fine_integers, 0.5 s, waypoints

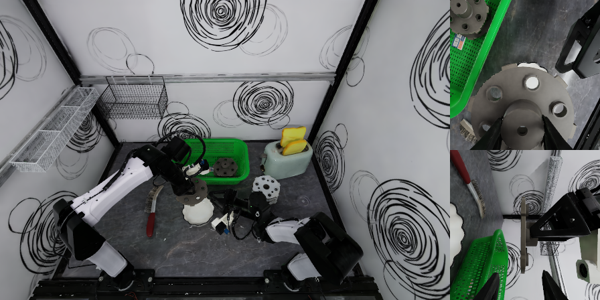R 241 -15 188, 37 93 -2, 1 1 100, 47. L 268 72 213, 14 -33 -93, -91 -42 1, 43. Camera -148 -69 882, 67 1 -74, 0 -100 -1
24059,-1464,18764,3981,20308,19990,4701,26759,7235,21298,24432,-15646,4384,4326

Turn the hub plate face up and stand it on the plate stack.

24912,1335,18685,3967,20396,19986,4716,26844,7227,21234,24449,-15632,4359,0
